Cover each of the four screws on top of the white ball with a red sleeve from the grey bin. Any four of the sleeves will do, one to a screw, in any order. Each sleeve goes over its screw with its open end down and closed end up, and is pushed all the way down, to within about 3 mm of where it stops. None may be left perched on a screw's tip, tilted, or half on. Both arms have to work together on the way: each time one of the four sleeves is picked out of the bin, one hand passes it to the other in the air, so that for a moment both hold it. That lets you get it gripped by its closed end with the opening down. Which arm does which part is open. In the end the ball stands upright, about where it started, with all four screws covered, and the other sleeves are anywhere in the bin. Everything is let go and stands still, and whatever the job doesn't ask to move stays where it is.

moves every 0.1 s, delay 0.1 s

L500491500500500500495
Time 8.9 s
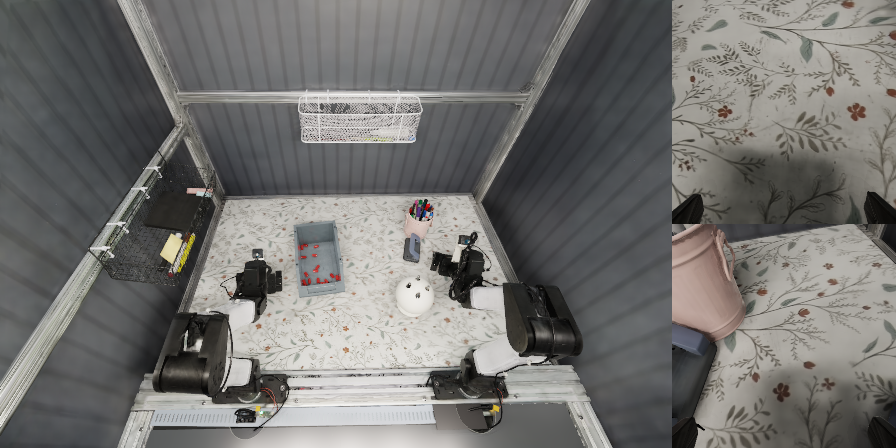C550 R601708385508550586598509485099 L435714367478564574598512518099

L500483500500500500495
L500460501501500500491
L500438504502500500491
L507431508499501498491
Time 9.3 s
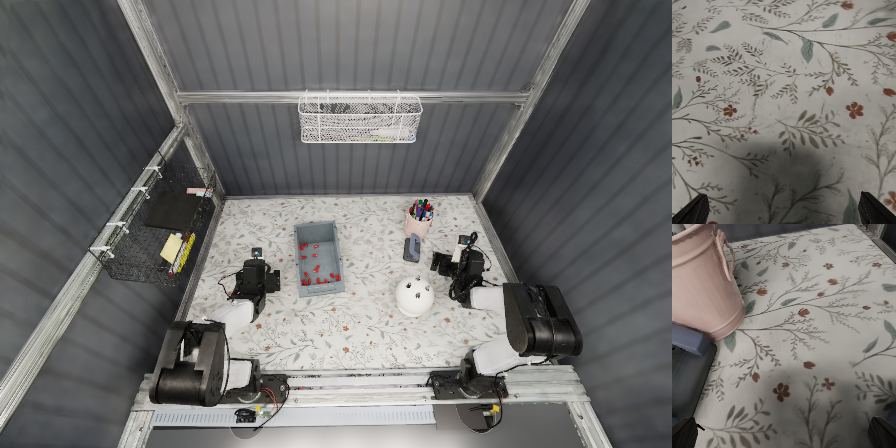C550 R601708385508550586598509485099 L435709367478564573598513518090

L514440507492502497491
L532466509480504494491
L546486510472506491491
L557502508466506490491
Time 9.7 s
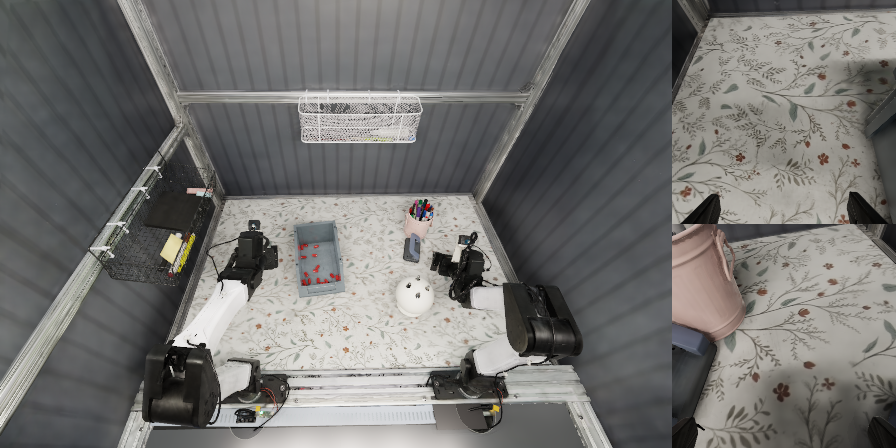C550 R601708385508550586598509485099 L441685375483565574598510514077

L559507502464505490491
L561507492463503492491
L561505485462501493491
L560507475461500496491
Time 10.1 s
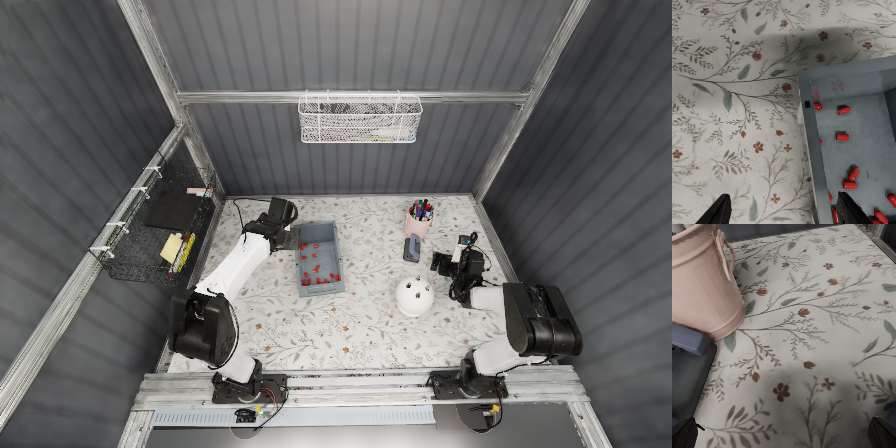C550 R601708385508550586598509485099 L462684383496586552600503503064

L558509467460499499491
L543510462465497501491
L528510462471496503491
L508507466479496504491
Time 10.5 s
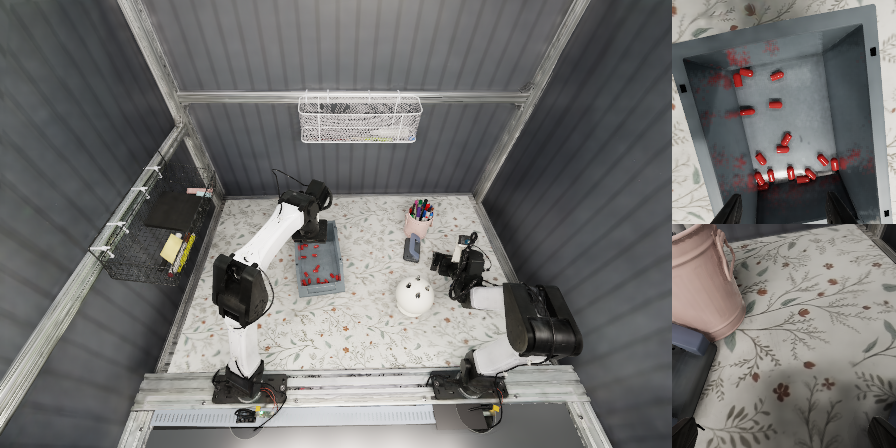C550 R601708385508550586598509485099 L483685381500597524600500499051

L498503475486496503491
L494501484491497502491
L495501489494498502491
L496500493496498501492
